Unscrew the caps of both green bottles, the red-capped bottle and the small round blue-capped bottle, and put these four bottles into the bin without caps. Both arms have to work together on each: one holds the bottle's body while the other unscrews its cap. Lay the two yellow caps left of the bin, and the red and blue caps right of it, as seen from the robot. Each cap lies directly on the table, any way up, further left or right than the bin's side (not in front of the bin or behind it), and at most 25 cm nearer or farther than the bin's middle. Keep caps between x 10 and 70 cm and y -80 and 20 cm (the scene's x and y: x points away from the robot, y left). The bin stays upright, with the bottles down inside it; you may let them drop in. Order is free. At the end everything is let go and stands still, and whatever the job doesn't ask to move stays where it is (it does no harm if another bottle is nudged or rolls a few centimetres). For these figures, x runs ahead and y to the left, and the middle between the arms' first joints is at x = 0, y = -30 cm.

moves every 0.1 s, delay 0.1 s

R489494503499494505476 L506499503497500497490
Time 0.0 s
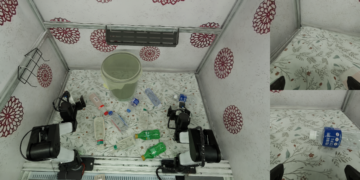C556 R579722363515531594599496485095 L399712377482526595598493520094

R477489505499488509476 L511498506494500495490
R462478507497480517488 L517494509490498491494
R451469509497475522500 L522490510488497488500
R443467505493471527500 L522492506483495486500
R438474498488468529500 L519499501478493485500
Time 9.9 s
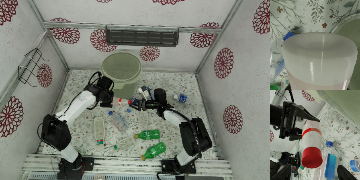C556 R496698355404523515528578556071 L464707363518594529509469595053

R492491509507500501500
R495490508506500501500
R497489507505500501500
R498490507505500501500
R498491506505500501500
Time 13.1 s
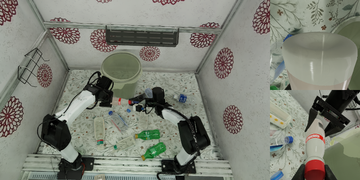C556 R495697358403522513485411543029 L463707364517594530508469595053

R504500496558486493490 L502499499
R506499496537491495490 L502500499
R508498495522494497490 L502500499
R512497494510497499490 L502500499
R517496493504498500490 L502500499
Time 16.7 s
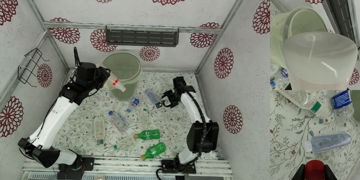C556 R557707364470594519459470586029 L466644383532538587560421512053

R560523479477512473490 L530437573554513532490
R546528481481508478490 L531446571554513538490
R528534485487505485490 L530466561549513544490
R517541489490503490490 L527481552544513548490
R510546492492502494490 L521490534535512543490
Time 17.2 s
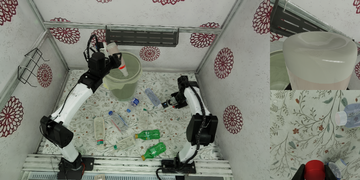C556 R571715358493600503464495593029 L480639409540511591586462467053

R507547498495501496490 L516493522528510537490
R506546501497501496490 L509486511521507524490
R505545502498501496490 L505479507517505514490
R505540503499501497490 L504477505513504506538
R505536503499501497490 L503478505511503502538
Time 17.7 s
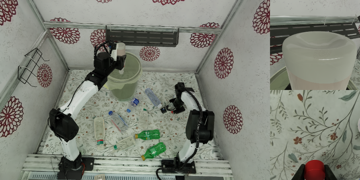C556 R572730357494600500465498594029 L484643412545511589589498455064

R504527502499500497490 L502480506509502500525
R504521501498500497490 L502483506508502499500
R504516499497500497490 L502483506508501498500
R504513497496500497490 L501486505506501498500
R504512494495501497526 L501491503504501499500
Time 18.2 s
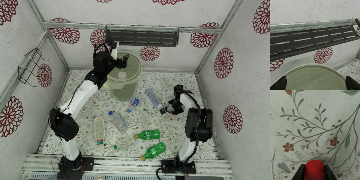C556 R572734359494600503465495593029 L485639413546506589589501454089

R504512493495501497526 L501494501
R504512492494501497518 L500497500
R504512492494500497500
R503510493495500497500
R502505494496500498500
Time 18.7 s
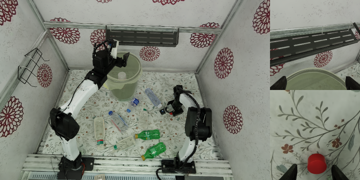C556 R573737358496600500465498594053 L485637414547503588588502453089

R502501496
R501500497
hold
hold
L500502500
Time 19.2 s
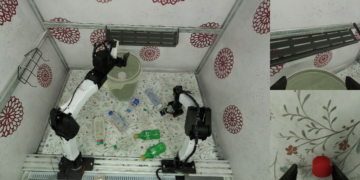C556 R574738357497600498465501594053 L485637414547503588588502453089

L500502500
L500502500
L500502500
L500502500
R500499502 L500502500
hold
R499499502
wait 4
R500488501 L493506489496503503480
R500477501 L486512478493506506480
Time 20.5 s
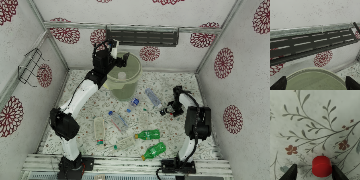C556 R574737357497600498465501594053 L485638414547504588588502453080

R500460501 L476520459488512509490
R499448498 L468517442486516511500
R497440492500501501500 L466511428486520509500
R495435486 L469511421486524507500
R487445473499504503531 L474523419482527504500
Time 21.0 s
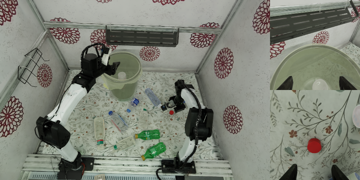C556 R574721360497600499466500594053 L471646397557525578580502440070

R478456463497507505531 L478534419478528501500
R464473448495509507515 L482544419474528495500
R454485440495511508500 L485548417471528490500
R449497432495512509500 L489549417467525483500
R448501433496514510500 L491547418464522477500
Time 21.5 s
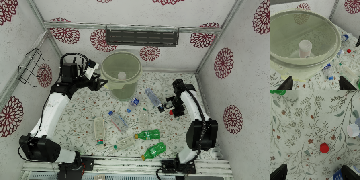C556 R561711343492600496474502596084 L458663373576543550562477425070

R450504437497514511500 L495545421461517471500
R452506443498514512500 L497541424459512466500
R458507453498514513500 L501530433462507467500
R464507460498513513500 L503518443466503468500
R475504478499511510500 L505503462479501477500
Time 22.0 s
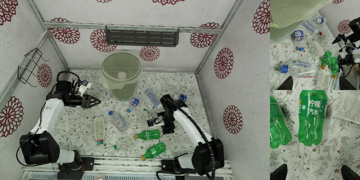C556 R543714319481598491486506599084 L452684349592533521539423449070

R484501490501507508500 L506495476488501484500
R490499499502505506500 L506491486496501489500
R493499499502502504500 L505491489498501492500
R494499499502501504500 L504493490498501494500
R495499498502500504500 L503494490498501494500
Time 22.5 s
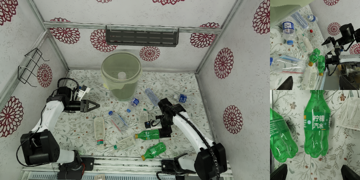C556 R541714318477597492491506599084 L453683346595527519532418453070

R496499498502500503500 L503495491499501496500
R497499499 L502496493
R498500500 L501497496
L500498499
hold
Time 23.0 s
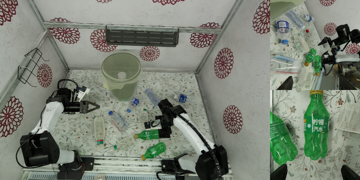C556 R540714318475597494491504600084 L453681344596523518529416454070

hold
hold
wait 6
R497506501
R493512502
R489520503
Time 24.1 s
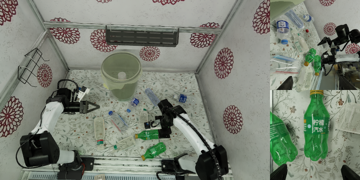C556 R539715317475597494491504599084 L453681344596523518529416454070

R487525505500502499500
R488528506
R489527507
R492525508502503500500
R493524508
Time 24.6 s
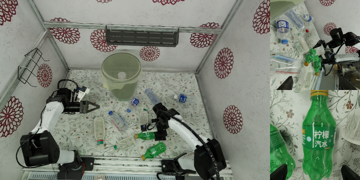C556 R535725316475597492491506599084 L453682344596523518529416454070

R493523507
R493522506
R494520506
R495517507
R497511507
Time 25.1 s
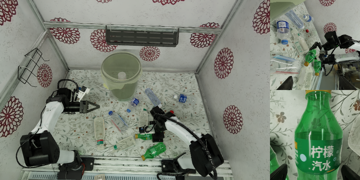C556 R533733316475596492492506600084 L453681344596523518529416454070

R498506506
R500504505
R501503504
R501503503
R502503502
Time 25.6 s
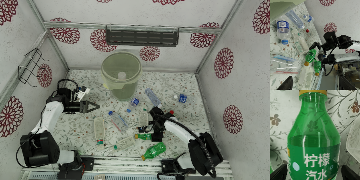C556 R532734317474596494492504600084 L453682344596523518529416454070

R502503502
R501502502
R501501501
hold
hold
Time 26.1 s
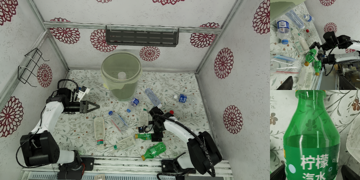C556 R532735318475597494493504600084 L453682344596523518529416454070

hold
R500500500500499500460
R500500500500499500460
R500500500500499500472
R500500500500500500480
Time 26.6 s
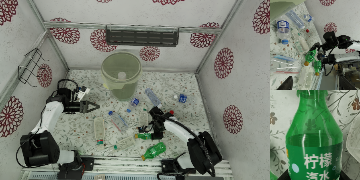C556 R533735318476597494493504600057 L453682344596523518529416454070

R500500500500500500480
R500500500500500500480
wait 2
R500497500
R500494500
R501484501
R501474501
R501458504
R502447504
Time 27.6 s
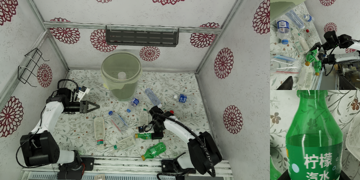C556 R532728319476597494493505600057 L453682344596523518529416454070

R498444507502499503490 L504502500505501501500
R495447508501499504490 L508503501510503502500
R482455517502498507490 L515505502518505504500
R470461524502498511490 L520506501524507505500
R456468534502497513490 L524506501531508506500
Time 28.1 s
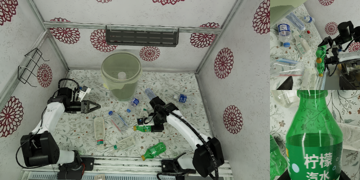C556 R527711326471596500492498600057 L456683345596523517529423443070

R448473539503497515490 L525505505536509507500
R444473542504497516490 L526505507539509507500
R442473542505498517490 L527504509542509507500
R448474539505499516490 L524502509541508507500
R454477534505499514490 L522500509539507506500
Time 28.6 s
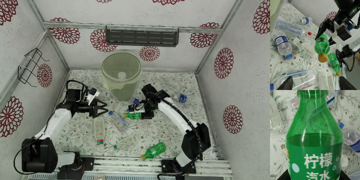C556 R508703345457590504489491599057 L468686345596524514523458412070

R469483520503499511490 L514497507530505504500
R481487510502500508490 L507497504520502502500
R489490503501500506490 L503497502512501501500
R491490502501500505490 L502498499508500501500
R491490502501500505490 L502499498506501501500
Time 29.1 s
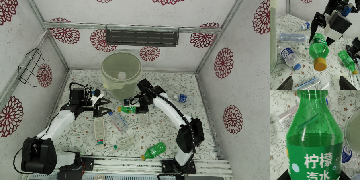C556 R504702349454588505489489599057 L470686347596523515521474406070

R491490502501500505490 L502499497505501501500
R493491502501500504490 L502499497504501500500
R495493502501500503490 L502499497
R497496501
R499498500
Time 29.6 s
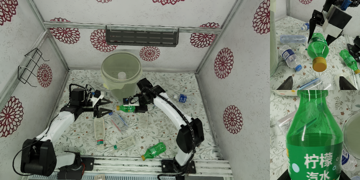C556 R502700349450586506490488599057 L471685346596522515520479404070

hold
hold
hold
L504503499502500501500
L508506498505501502500
L514509497508502502500
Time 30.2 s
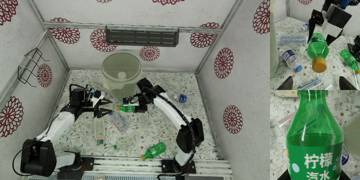C556 R502699349450586506490488599057 L472686345596523515520481404070

L516508499511503502500
L518507502513502502500
L518504506514502502500
L516504508512501502500
L513504509510500501500
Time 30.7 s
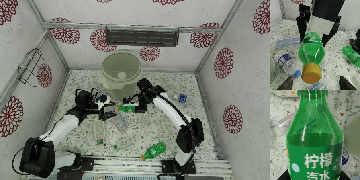C556 R502699349450586506490488599057 L479688343597523513514495401070

L508505508507499501500
L503505507504499501500
L501504506
L500505505
L500505505
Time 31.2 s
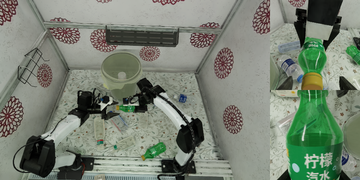C556 R501699349450586506490488599057 L481689344596522514515501401070

L500505504
L500504503
L500501502
hold
hold
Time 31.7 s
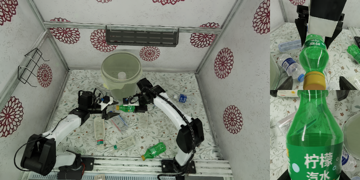C556 R501699349450586506490488599057 L481690345596523515515501401070

L500499501500500500460
L500499501500500500460
L500499501500500500463
L500498500500500500482
L500498500500500500485
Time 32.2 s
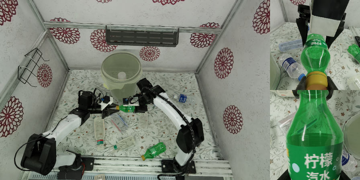C556 R502700349450586505490488599057 L481690345596523515515501401029

L500498500500500500485
L500498500500500500485
L500498499487497497490
L500498499474493495490
L500498499454488491490
L500498499438483488490
L500498499428480486490
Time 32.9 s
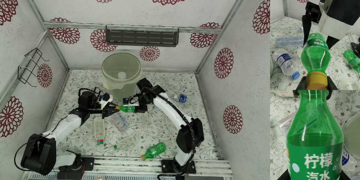C556 R502700349450587506490488599057 L481690345596523516523470408029

L500498499423479485490
L499498499421478484490
L499498499420478484490
L498498499420478484490
L498498498420478485490
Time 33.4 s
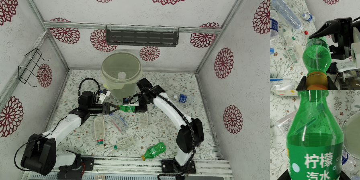C556 R502700350451587507490487599057 L481691346595525519529407476029

L498498498419478485490
R497499499 L497498498419478485490
R496498499 L497498498430481487490
R495498499500498503490 L498498498441484489490
R495498499 L495498497460489492490
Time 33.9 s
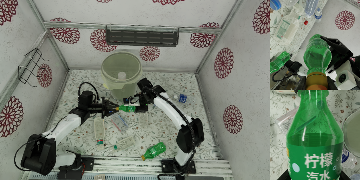C556 R503700350452587506491488599057 L480692346594528519511421561029

R496498499 L493498496474493495490
R496499499 L488498495485496497490
R498500500 L485498494490497499490
L481498494492498500490
R502502499 L479499493493499500490
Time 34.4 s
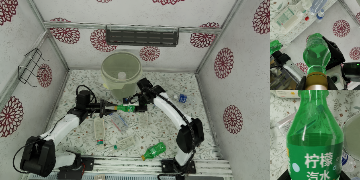C556 R501699350448585506490487599057 L477691346594528520504433575029

R503502499 L482499493495500500490
R505503500500501497490 L488496491
R506504500500501496490 L494494490
R506504500500501497490 L497493492
R505503500500502497490 L499494493
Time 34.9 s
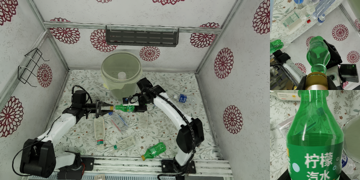C556 R500699349447585505489487599057 L471692345593531520504437578029

R505503501500502497490 L499493494
R504503501500502497490 L499493495
R503502500 L499493495
R502501500 L499494496
L500497498
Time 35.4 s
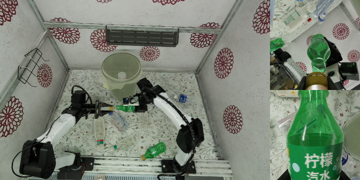C556 R502699349450586506489487599057 L471691344594529519504437577029

hold
hold
hold
R499485505504500502490 L496505506494495506490
R498471510509500504490 L492510512489490512490
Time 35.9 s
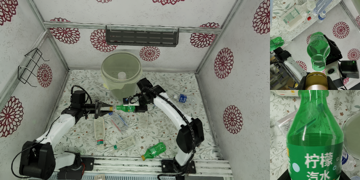C556 R502699349450587506490487599057 L471690344594529518505437578029

R498448519517501507490 L482519519481483521490
R497429526524501509490 L473531522474478527490
R497418533530501509490 L459542522467475533490
R497416537532502508490 L447548519462473537490
R496423546534504506490 L434548516461473539490
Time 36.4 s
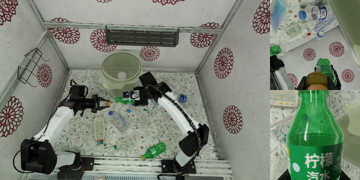C556 R500676357443577529493461592057 L462692354577558528500457590029

R495428553535506504490 L426547511461475541490
R490438564535508502490 L418547506463477542490
R485447575534510500490 L413545502464479543490
R478469585531512498490 L411543497468482543490
R476485590529513497490 L412540495471485542490
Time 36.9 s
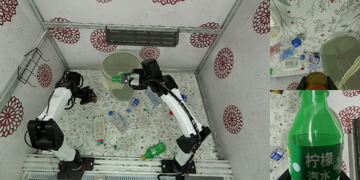C556 R496650381446555564503425566057 L430704367530594518482486597029

R476497587527513498490 L424540491475489537490
R476500583526512499490 L436540489478492532490
R481499568523510500490 L456543487483495523490
R485496556520508502490 L470545487487497517490
R491492537515505502490 L481548488491499512490
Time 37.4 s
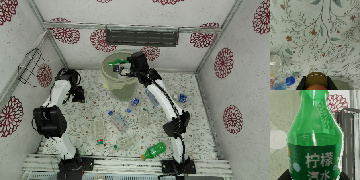C556 R490657405456544578506414551057 L414714367503600506477495597029

R494487525513504503490 L486552490492499509490
R496486517510502502534 L489554493494499507490
R497489514508502502534 L490553495495499506490
R496493512507501501524 L490549495496499506490
R496497512506501501500 L490544495496499506490
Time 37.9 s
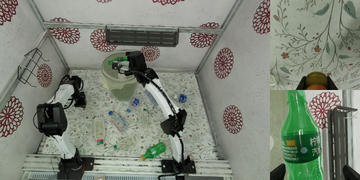C556 R490653408457538582508411545089 L412730366501600503477497597029

R497500512505501501500 L491536494496499506490
R497502510503501500500 L491530493495499505490
R498504508 L492523491495499505490
R499504505 L492519489494499505490
R501499501 L492517486493499505525
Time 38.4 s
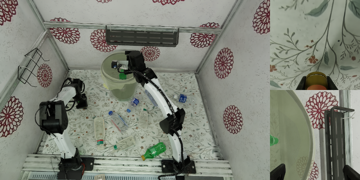C556 R488655411458535584508410542089 L412736368500600506477494597029

R501495499 L493516485492499505526
R501495498 L493516484492499505518
R501495498 L493516484492499505500
R501496499 L494514486493499504500
R501496498 L495508491495500503500
